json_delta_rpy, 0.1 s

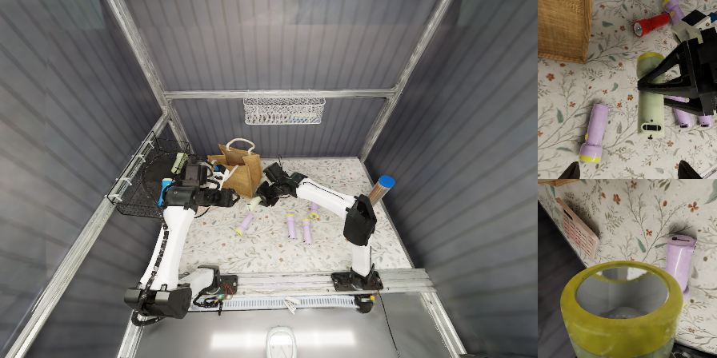R 313 115 182, 14 66 -74, -53 -59 -62, 34. L 263 213 284, 47 -46 -75, -33 -88 33, 60. Camera -133 62 875, 63 0 -77, -2 -100 -1

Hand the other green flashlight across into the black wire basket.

{"right": {"rotation": {"roll": -0.1, "pitch": 0.2, "yaw": 0.1}, "grip": 0.21}, "left": {"position": {"x": -0.5, "y": -4.5, "z": -11.8}, "rotation": {"roll": 0.1, "pitch": 1.9, "yaw": -1.3}, "grip": 0.67}}
